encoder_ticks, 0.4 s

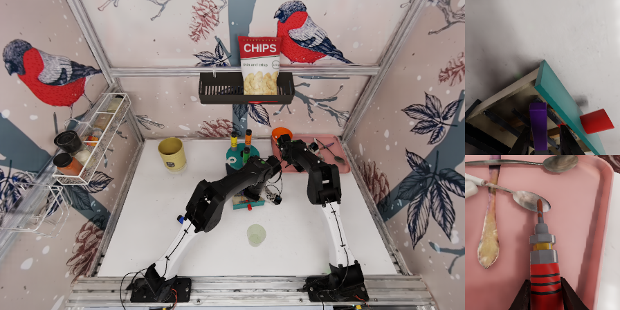R joints 12 151 131 -61 44 73, 540 -316 17, 23 -67 -71, -92 -38 7, 27. L joints -47 140 126 -74 -9 70, 349 -27 44, 14 9 -99, -89 45 -8, 27. Camera -131 57 885, 65 0 -76, 0 -100 0
2190,3772,3537,1356,2548,2881,27,1518,3639,3485,1206,1951,2845,27

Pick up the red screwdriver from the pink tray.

2183,3711,3493,1373,2557,2863,0,1516,3632,3471,1231,1950,2838,27
